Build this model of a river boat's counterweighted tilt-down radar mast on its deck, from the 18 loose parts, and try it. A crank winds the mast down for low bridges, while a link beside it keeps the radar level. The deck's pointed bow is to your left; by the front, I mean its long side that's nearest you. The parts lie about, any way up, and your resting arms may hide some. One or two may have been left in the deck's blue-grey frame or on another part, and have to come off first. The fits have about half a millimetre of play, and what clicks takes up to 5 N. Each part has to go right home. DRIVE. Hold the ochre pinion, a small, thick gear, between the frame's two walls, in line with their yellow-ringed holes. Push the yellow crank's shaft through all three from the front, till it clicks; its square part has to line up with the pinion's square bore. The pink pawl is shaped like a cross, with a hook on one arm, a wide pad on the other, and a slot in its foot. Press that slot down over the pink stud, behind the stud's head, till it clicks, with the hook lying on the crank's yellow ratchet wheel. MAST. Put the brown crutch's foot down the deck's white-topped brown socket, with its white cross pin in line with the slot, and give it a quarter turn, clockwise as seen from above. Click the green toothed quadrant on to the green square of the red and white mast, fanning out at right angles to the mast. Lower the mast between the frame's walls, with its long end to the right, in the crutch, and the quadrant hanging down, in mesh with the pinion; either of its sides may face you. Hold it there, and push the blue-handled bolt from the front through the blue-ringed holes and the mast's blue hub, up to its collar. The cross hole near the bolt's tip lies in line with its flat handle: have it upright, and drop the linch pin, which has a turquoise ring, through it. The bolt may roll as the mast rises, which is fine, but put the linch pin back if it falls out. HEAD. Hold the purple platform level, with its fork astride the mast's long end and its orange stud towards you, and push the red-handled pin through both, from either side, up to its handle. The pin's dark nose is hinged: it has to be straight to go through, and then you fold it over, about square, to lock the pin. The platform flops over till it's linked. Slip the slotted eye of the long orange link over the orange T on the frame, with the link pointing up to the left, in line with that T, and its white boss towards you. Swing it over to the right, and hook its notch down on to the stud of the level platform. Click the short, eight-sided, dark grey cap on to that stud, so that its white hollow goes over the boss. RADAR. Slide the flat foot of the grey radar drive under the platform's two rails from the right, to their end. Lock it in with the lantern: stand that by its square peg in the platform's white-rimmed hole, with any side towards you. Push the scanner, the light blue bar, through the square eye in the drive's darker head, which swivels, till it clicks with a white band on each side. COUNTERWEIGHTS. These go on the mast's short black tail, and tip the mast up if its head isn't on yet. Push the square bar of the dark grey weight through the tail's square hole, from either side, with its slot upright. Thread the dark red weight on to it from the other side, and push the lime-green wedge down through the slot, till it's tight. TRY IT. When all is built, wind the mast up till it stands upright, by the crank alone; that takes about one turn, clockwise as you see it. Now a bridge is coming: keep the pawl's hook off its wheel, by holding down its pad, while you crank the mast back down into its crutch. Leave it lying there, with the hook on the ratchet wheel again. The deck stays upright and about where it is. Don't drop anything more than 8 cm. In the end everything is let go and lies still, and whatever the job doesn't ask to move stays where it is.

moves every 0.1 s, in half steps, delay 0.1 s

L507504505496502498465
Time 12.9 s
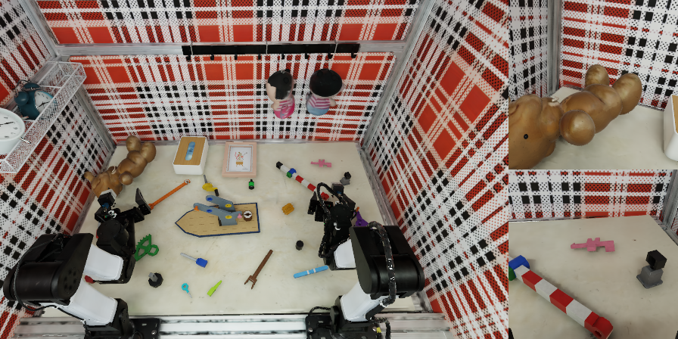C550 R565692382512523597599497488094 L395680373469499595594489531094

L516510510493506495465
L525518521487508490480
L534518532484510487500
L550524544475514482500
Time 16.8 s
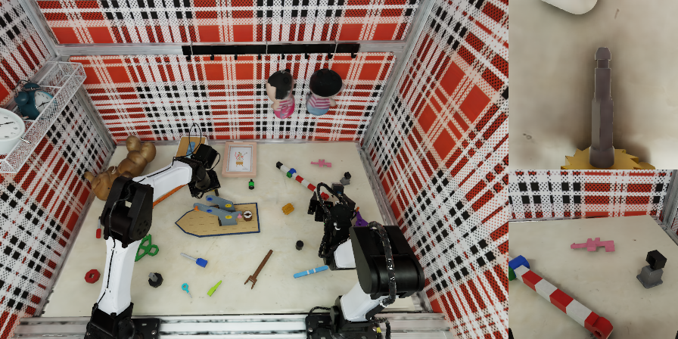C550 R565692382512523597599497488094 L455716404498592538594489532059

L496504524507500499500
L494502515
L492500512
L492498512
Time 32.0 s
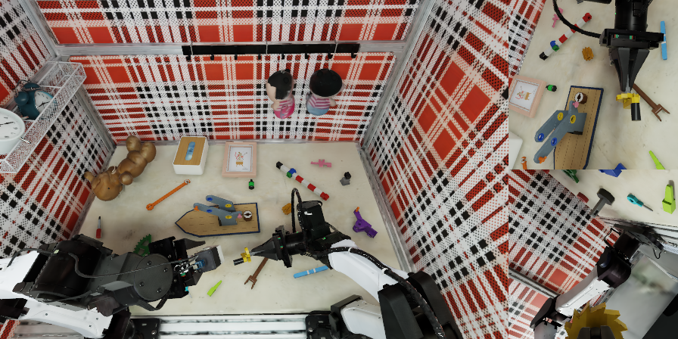C550 R499684325405530491526560424007 L478637304555561557528551419033

R500518487482500497494 L565616534503488510500
R502520483483498498494 L551614533502490512500
R502520480483498498494 L541608531500492510500
R502520483485498497494 L527586527501496507500
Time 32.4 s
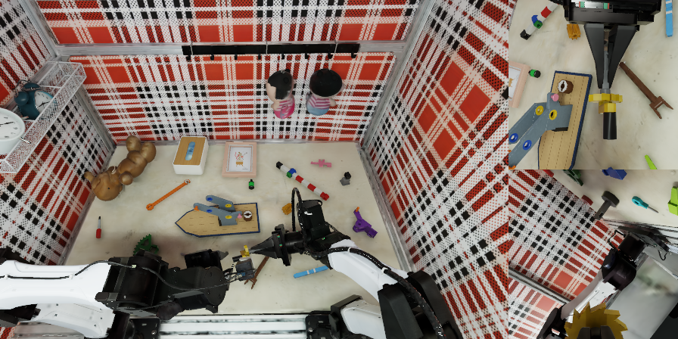C550 R499685325405530492525558422007 L487661309542568560525554420033

R501512486489498499494 L518572524499496506500
R501504492493498501494 L512550521501498504500
R501500494 L511540519
R501500494 L506528516503498503500
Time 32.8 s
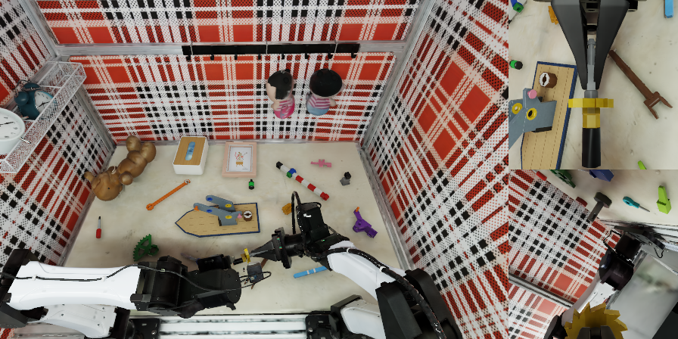C550 R499686324405531491526554420007 L489673311538571559524554419033

R501500494 L502520514
L500510513
L499506511
L496502511
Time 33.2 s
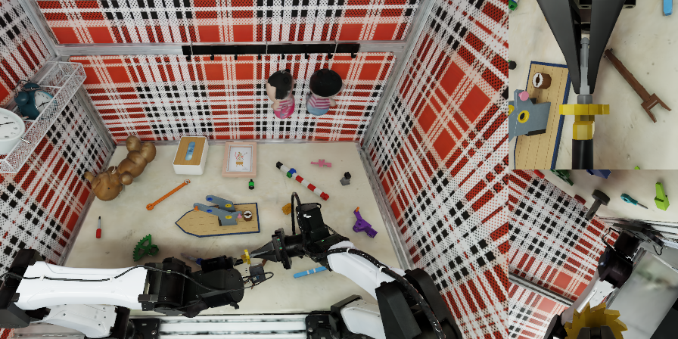C550 R499686324405530490526554420007 L490675311538571559524553419033

L496502511
L496502511
L496502511
L495502509
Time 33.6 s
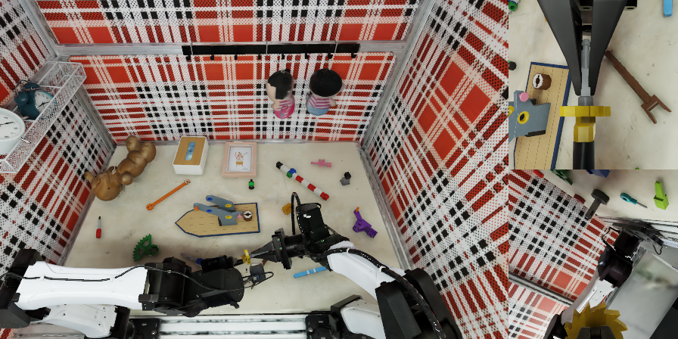C550 R499686324405530490526553420007 L490675312538571559525553419033

L496502508
L497500505
L497498505
L498498504
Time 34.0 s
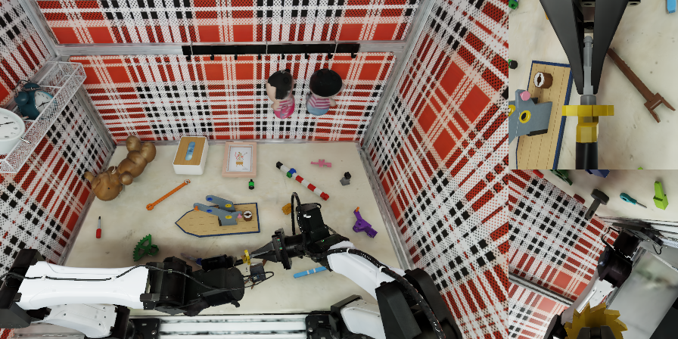C550 R499686323405530490526553419007 L489675313537571560524555420033

hold
hold
hold
hold
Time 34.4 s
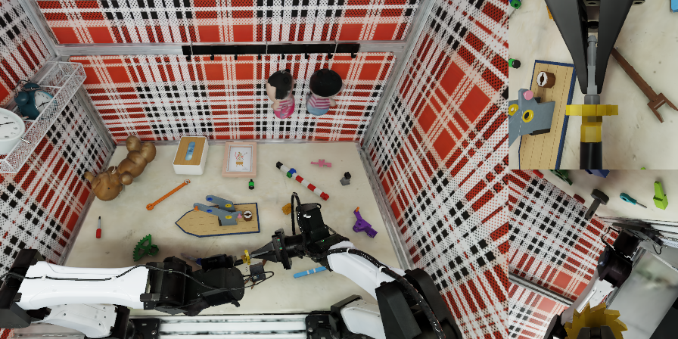C550 R499686323405530490526553419007 L489675313537571560524555420033

L503504503
L505510509
L509518514500502497500
L513522515
L517520514
L522516511499504496500
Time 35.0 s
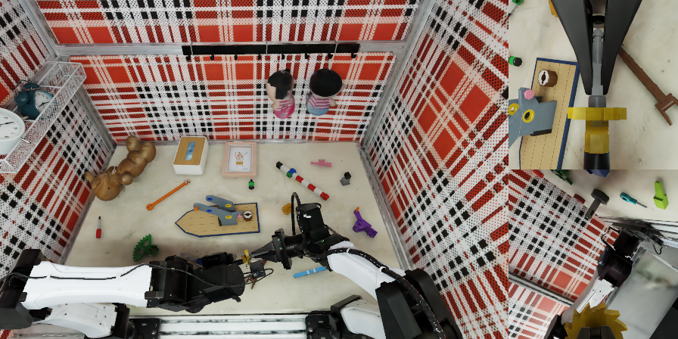C550 R499686323405530490526553420007 L489678316536570562525556421033

L522514508498506494500
L519516505497506497500
L519512505497504497500
L518512503497504497500
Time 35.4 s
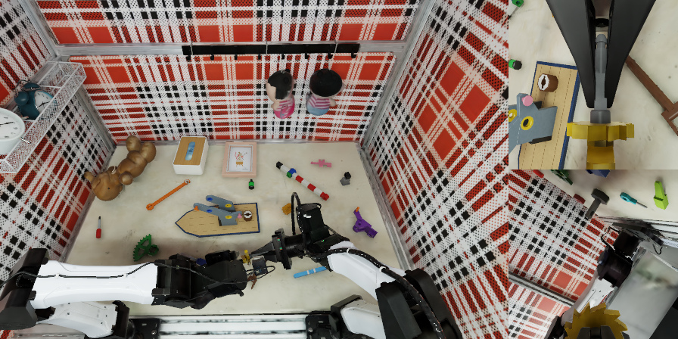C550 R499686323405530490526553420007 L491681319537569562525557422033

L516510500495504497500
L513508500495504497500
L513506497495504497500
L511504494496504498500
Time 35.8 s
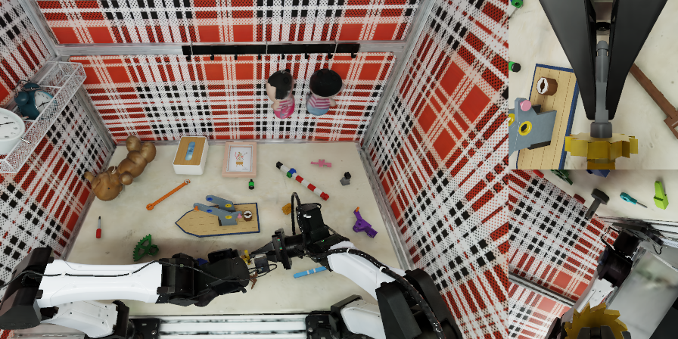C550 R499686323405530490526553420007 L492682320537569562526557422033

L509504492496504498500
L506504492496504498500
L506504492496504498500
L505504493
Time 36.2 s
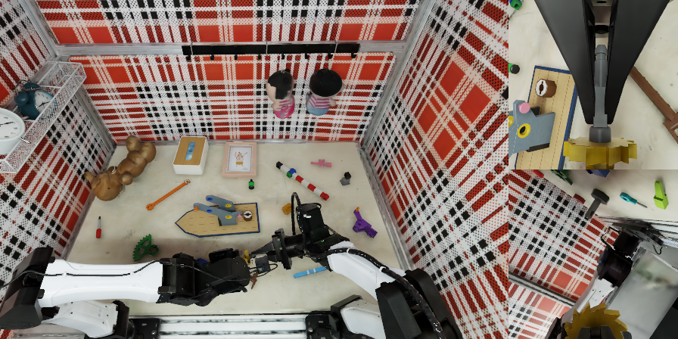C550 R499686323405530490526553420007 L493682320538569562526556421033

L503502495
L503502497
hold
hold
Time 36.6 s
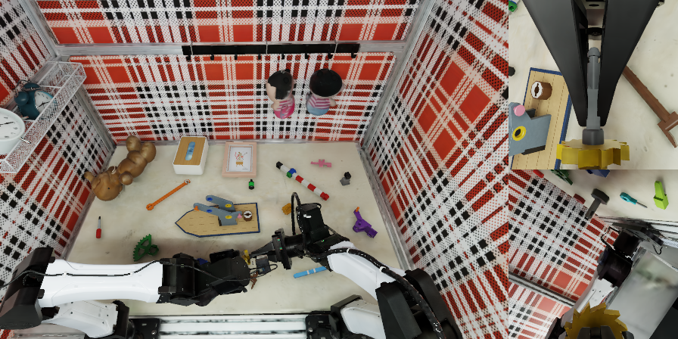C550 R499686323405530490526553420007 L493682319539570560525555420033

L500500500500500500467
L500498500500500500467
L500498500500500500486
L499500498500500500487
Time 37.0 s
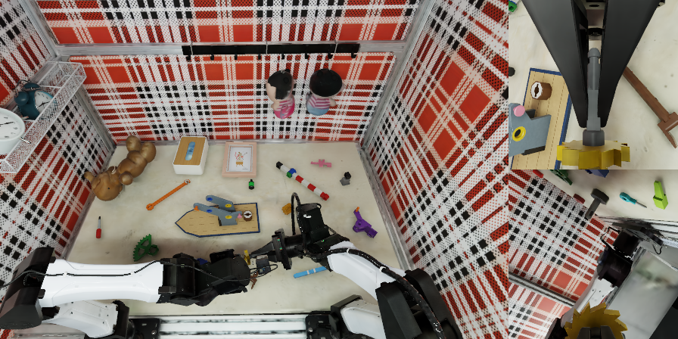C550 R499686323405530489526553419007 L493682319539570560525555420014

L499500498500500500487
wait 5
R501500502500500500522
R501500502500500500522
R500500500500500500517
hold
hold
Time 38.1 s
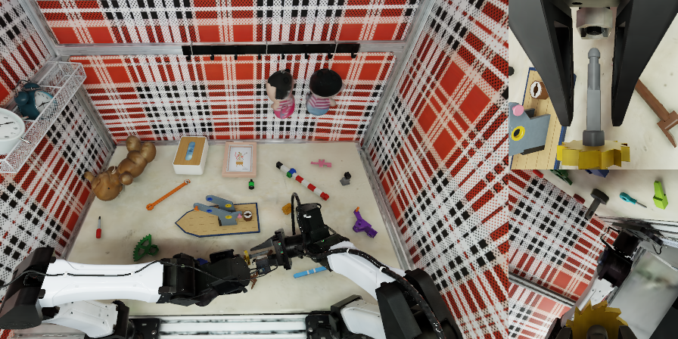C550 R499686323405530489526553419028 L493683319538570560525555420014

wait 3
R507498502
R514496504
R521494503
R522488505
R524482504
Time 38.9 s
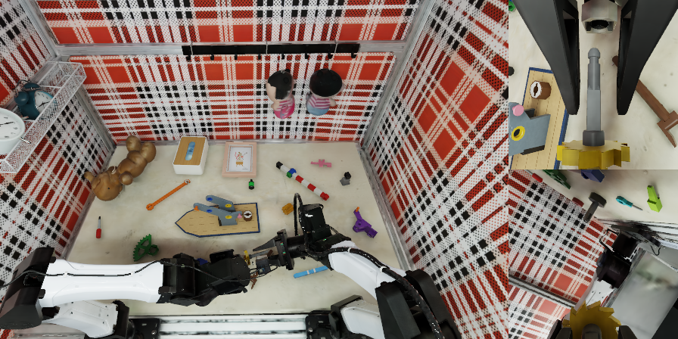C550 R502687324406531490525552418028 L493683319538570560525555420014

R524480501
R524482498
R525482495
R525484495
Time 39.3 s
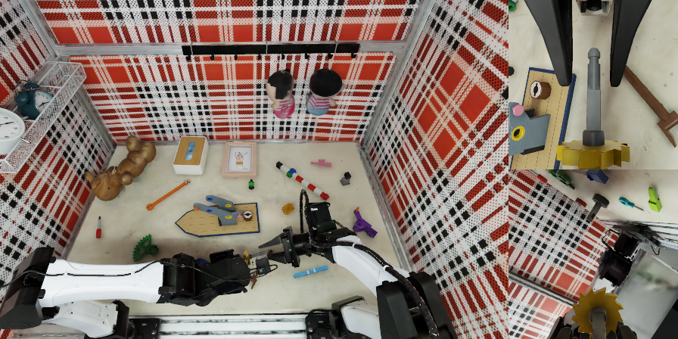C550 R505685325405531491525553419028 L493683319538570560525555420014

R525486495
R525488495498498501500
R525486492
R524484491497500497500
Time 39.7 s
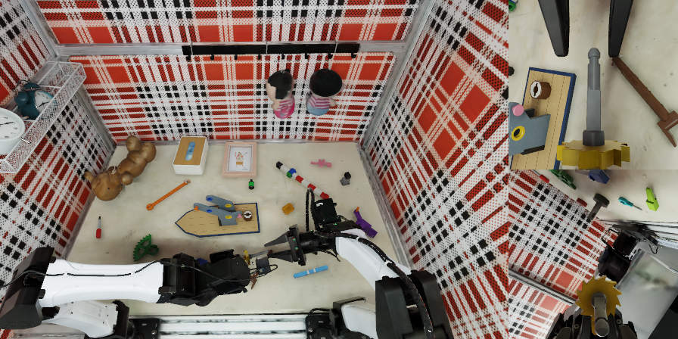C550 R510684325406532492525554420028 L493683319538570560525555420014

R522480492498502494500
R526480494498504488500
R532480494500506482500
R553470498499506464521
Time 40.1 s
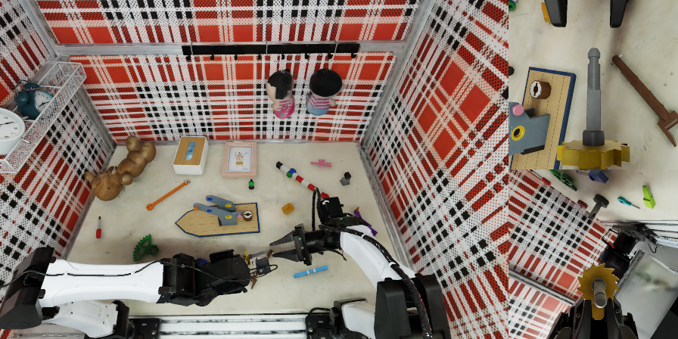C550 R513680326407535495525554420028 L493683319538570560525555420014

R573462497496506449521
R601456512490500425511
R619462515477492407500
R614494546468486402500
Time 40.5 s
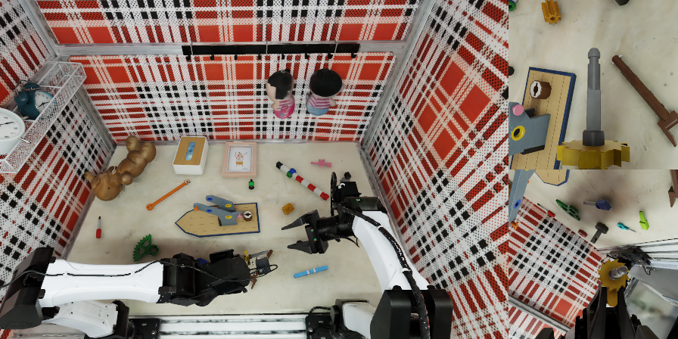C550 R524672332417556502533552421048 L493683319538570560525555420014

R603526568461482403500
R580564590462486414500
R558580605471488425500
R535594611482492434500
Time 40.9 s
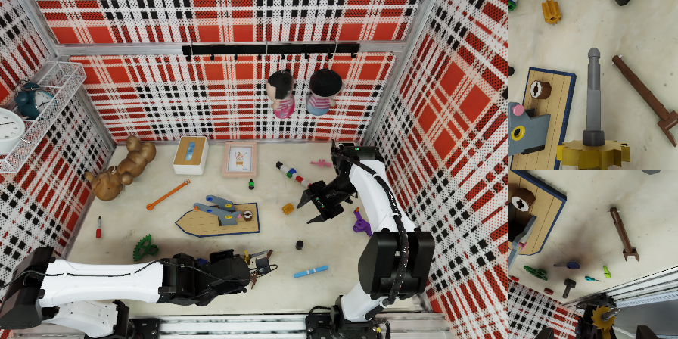C550 R536673349447584490554525420048 L493683319538570560525555420014

R520598618488498442500
R505604618496500451500
R495606616500504456500
R491596596503506463500
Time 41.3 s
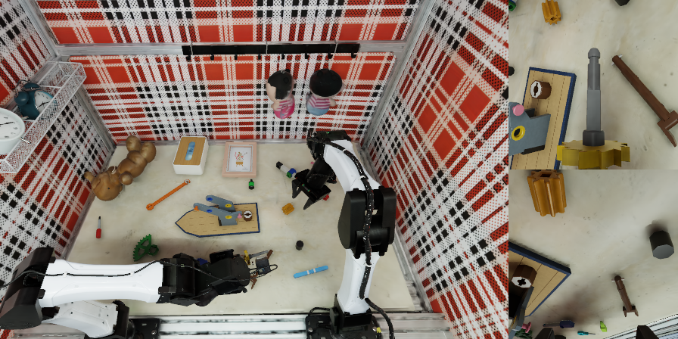C550 R536690371471594484562506422048 L493683319538570560525555420014

R488584580504506471500
R492562553504506476500
R498546538503506482500
R504528520500506487500
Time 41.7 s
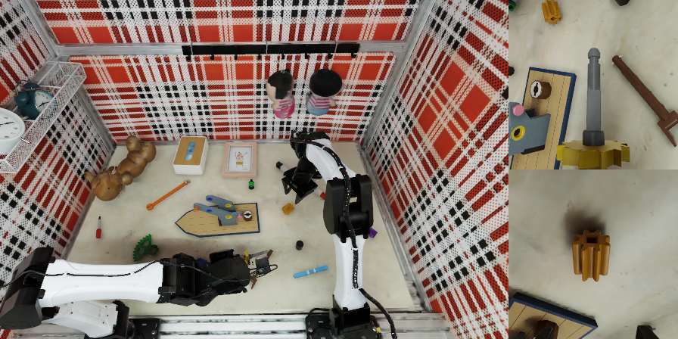C550 R533700381480597488562503422048 L493683319538570560525555420014

R506518511498506488500
R508514504497504490500
R508516501495504491500
R509516498494502489500
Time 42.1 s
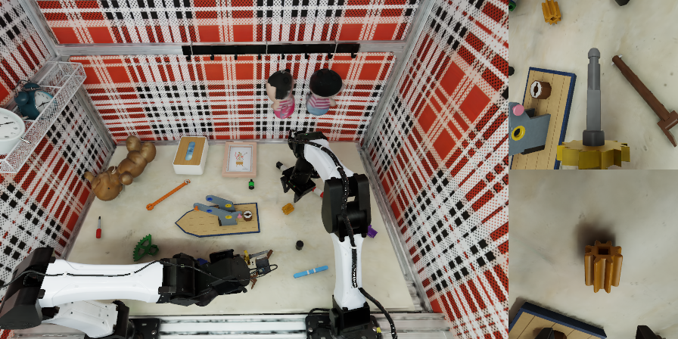C550 R533701383480597489561504421048 L493683319538570560525555420014

R509516498494502489500
R507514496494502492500
R505508493495502494500
R504502492
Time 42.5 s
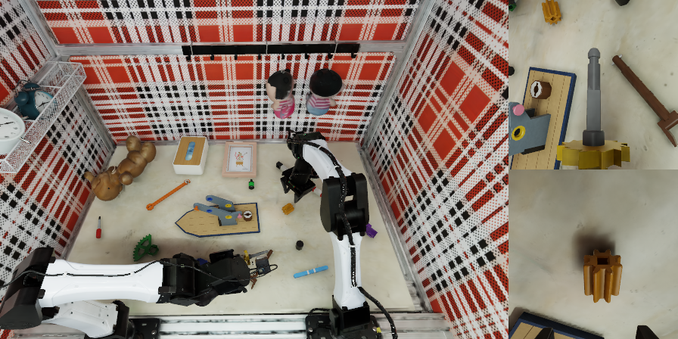C550 R534703383483598488560501420048 L493683319538570560525555420014

R502498496
hold
hold
hold
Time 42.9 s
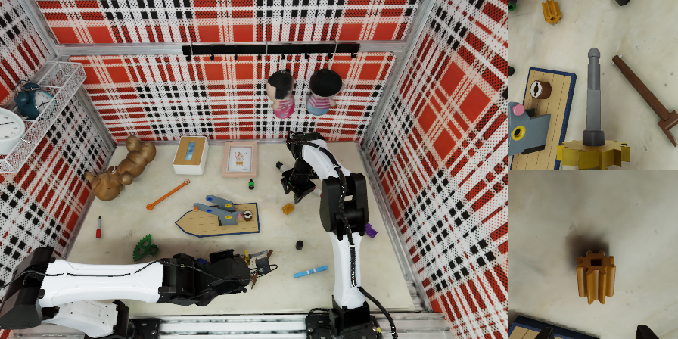C550 R534703382485598487560499420048 L493683319538570560525555420014

hold
R496514498
R495528497498498501500
R492552494
R490570491
R488576492
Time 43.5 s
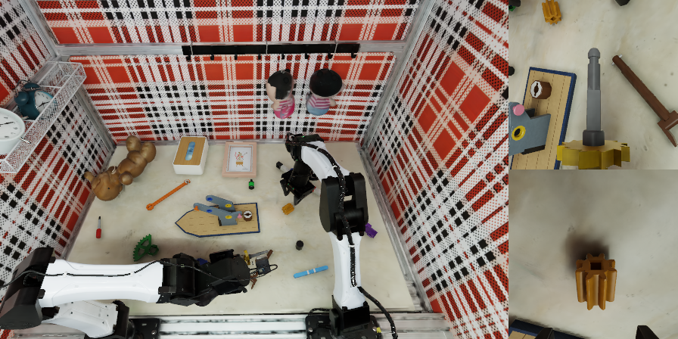C550 R533707381485598486561498420048 L493683319538570560525555420014

R487572497
R490554503
R491542505
R493528504
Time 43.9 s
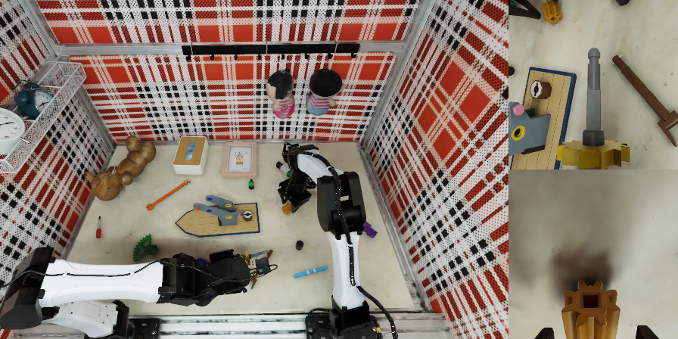C550 R532715380485598485561497421048 L493683319538570560525555420014

R496520501
R497516497
R499516496
R499514493
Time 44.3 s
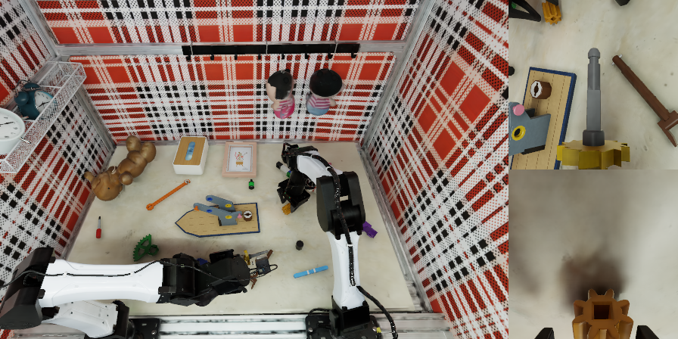C550 R532716381485598487561499421048 L493683319538570560525555420014

R499514493
R499512493
R497508497
R497504500
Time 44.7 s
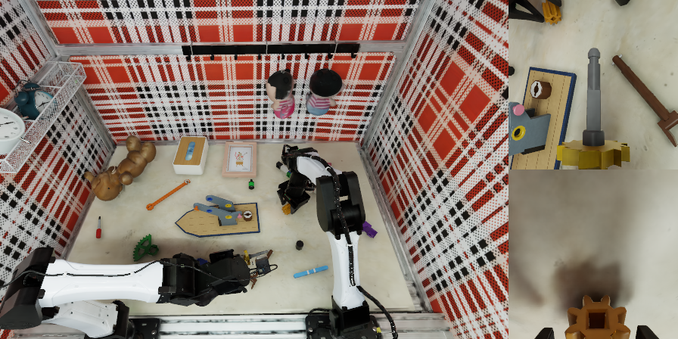C550 R532718380485598486561498421048 L493683319538570560525555420014

hold
hold
hold
hold
R500500500497500500460
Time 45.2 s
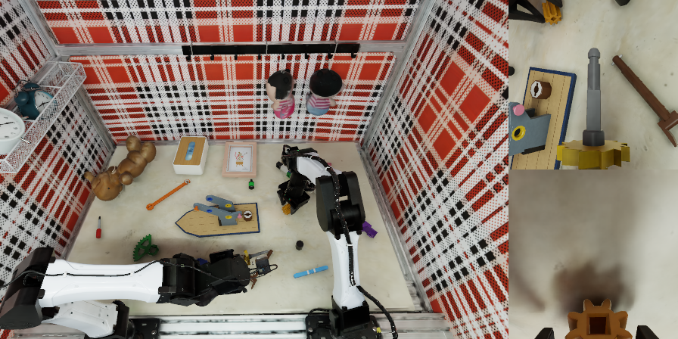C550 R532718381485598487561498421048 L493683319538570560525555420014

R500500500497500500460
R500498500497500500471
R500498500500500500471
R500498500500500500471
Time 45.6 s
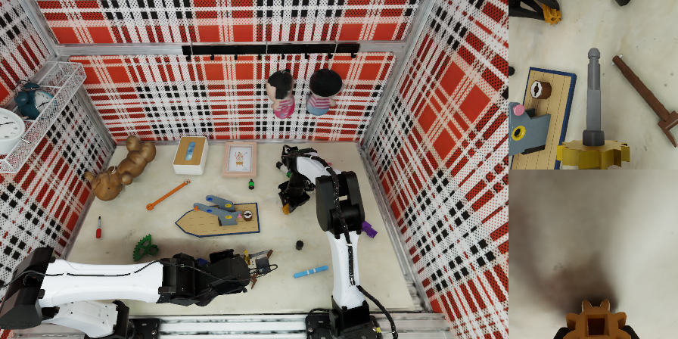C550 R532718380485598486561498421030 L493683319538570560525555420014

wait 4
R500488500 L487498500496494495490
R500478500 L472496500491486489490
R495454497500494503490 L447498502481468477490
R488434495502488506490 L424510503472450466490
R457426479504462520490 L412532510460432458490
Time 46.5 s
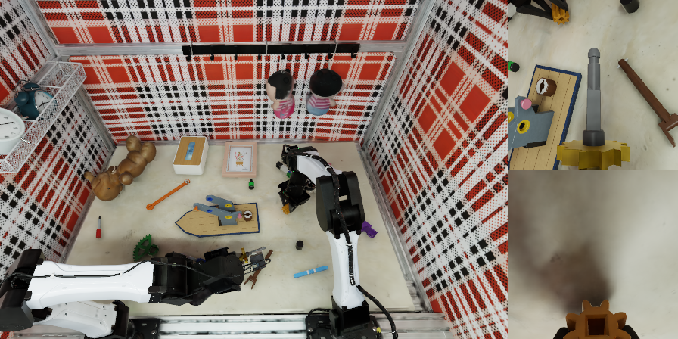C550 R532715380485598484561497421030 L488678320540568562539548422014

R426424460507438536490 L413548515452420452490
R400420464519418554490 L434558524448412444490
R384410477532408573490 L452566530446408441490
R390404511549410587490 L478574542448406437490
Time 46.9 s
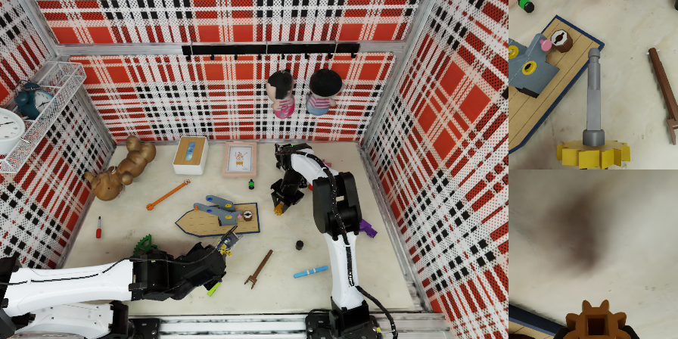C550 R521710375475594479579507439030 L478681323534570563572523435014

R396404537562414597490 L498576551449406433490
R393416547568424607490 L518584563452410433490
R388424544570432613490 L529586569456414435490
R392454514554444609490 L531574563467432444490
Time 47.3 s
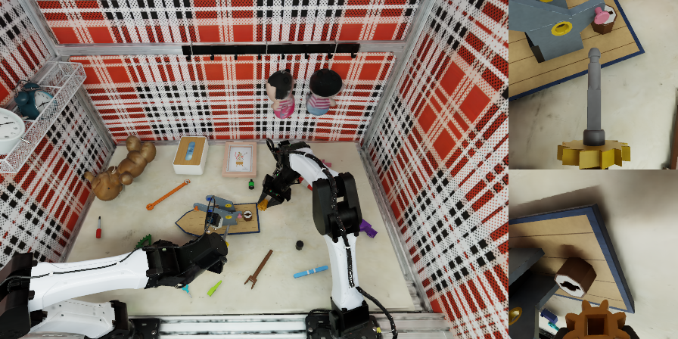C550 R506703377444580480582552477030 L476691333526575561596488475014

R398484481536452603490 L532560551474446454490
R421506467519464583490 L528538534483466464490
R439510465509476568490 L524526522488478473490
R455494477510484549490 L516516513493488482490
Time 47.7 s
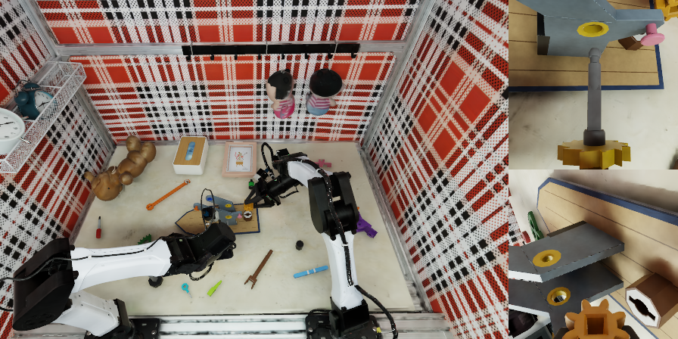C550 R493704375420554474556582497030 L479699341524577559595468503014

R469482487511490538490 L511512507495492488490
R480478498510494528490 L507514505495496494490
R487482500509496521490 L504516502495496497490
R492486499508496516490 L501518502494498499490
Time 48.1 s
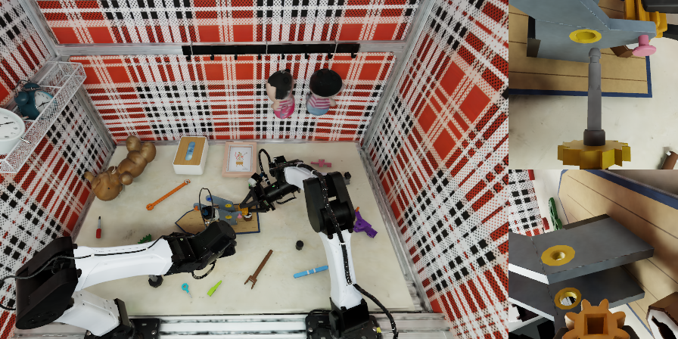C550 R489704372414543471545589500030 L481699342527576560593463506014

R492490499507498515490 L501518502
R493490498507498512490 L500514500
R493492498506498511490 L500508500
R494488499505498509490
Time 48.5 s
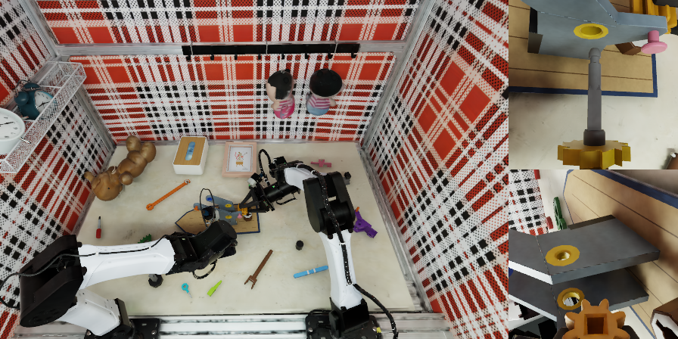C550 R489704372413541471542591501030 L481700342526577558592463507014

R496488501506498508490
R497490500504498505490
R500494500
R500496500
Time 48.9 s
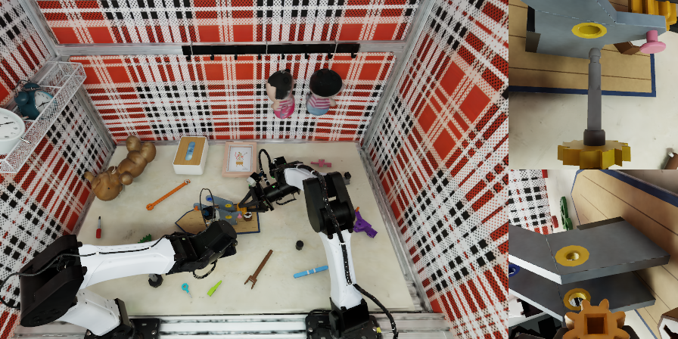C550 R488703372412538472539592503030 L481700342527577558592462508014

hold
hold
hold
hold
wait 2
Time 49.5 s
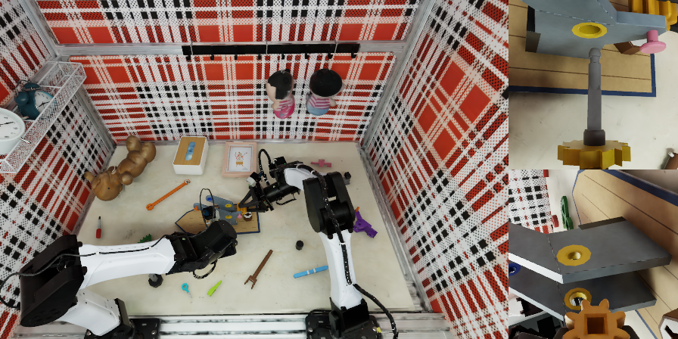C550 R488703372412538471539592503030 L481700342527577558592462508014

hold
hold
hold
hold
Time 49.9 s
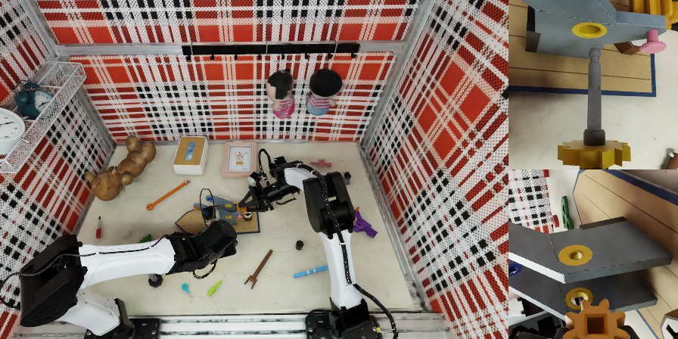C550 R488703373412538472539592504030 L481701342527577558592462508014

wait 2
R496502498
R492502496
R488504495
R486504493
R486506493
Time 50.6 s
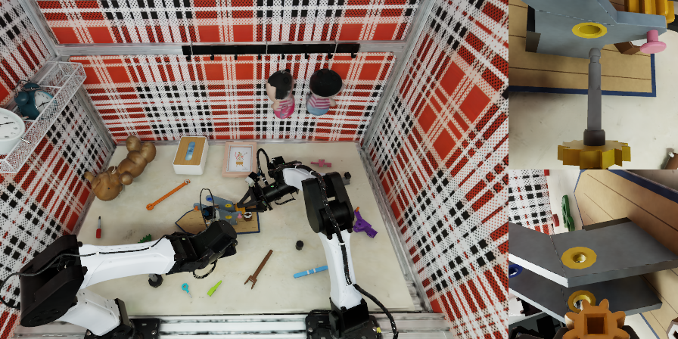C550 R486703372412538471538592505030 L481701342527577558592462508014

R488506492
R486504493
R486500493
R485498494
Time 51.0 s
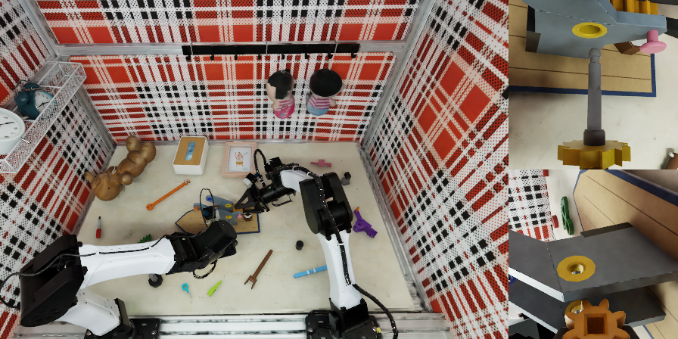C550 R484704372412538471538592504030 L481701342527577558592462508014

R485498494
R486498493
R486500493
R485500494
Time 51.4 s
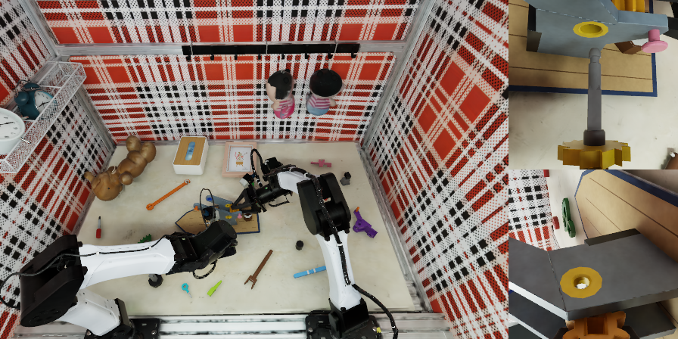C550 R481704371412538471538592504030 L481701342526577558592462508014

R485498494
R485498494
R485500494
R488500495
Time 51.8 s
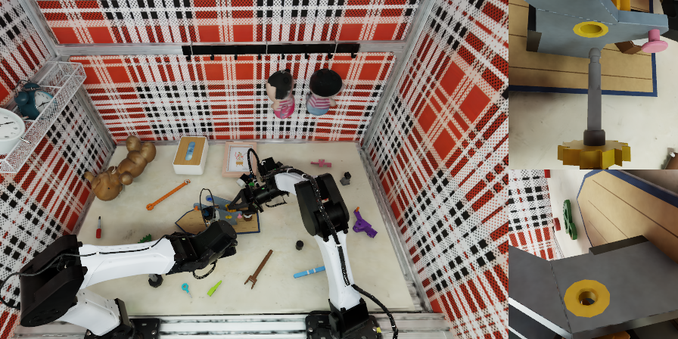C550 R479704371412537471538592504030 L481701342526577558592462508014

R488500495
R488500495
R493500495
R496502495
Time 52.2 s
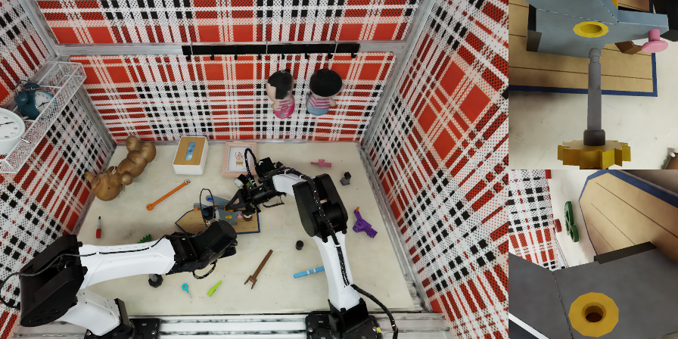C550 R477704371412537471538592503030 L481701342526577558592462508014

R499502496
R499500496
R499500496
R499500496
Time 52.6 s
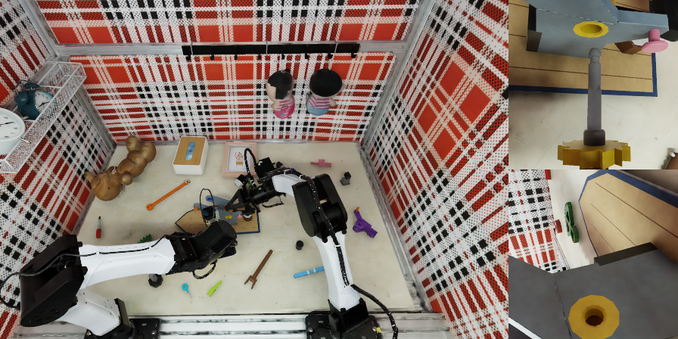C550 R477705371412537471538592503030 L481701342526577558592462508014

R499500496
hold
hold
hold
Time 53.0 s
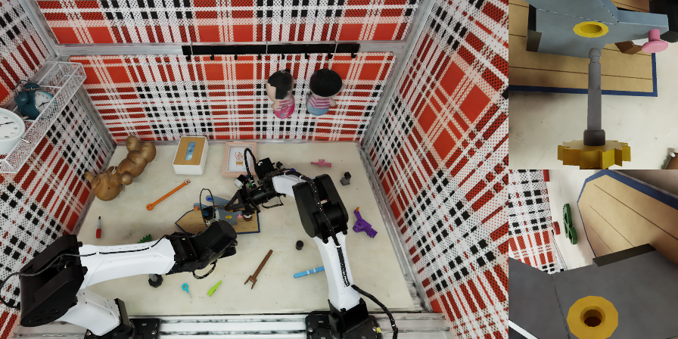C550 R476705371412539472539592504030 L481701342526577558592462508014

hold
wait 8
L498500504
L498500510
L497502513
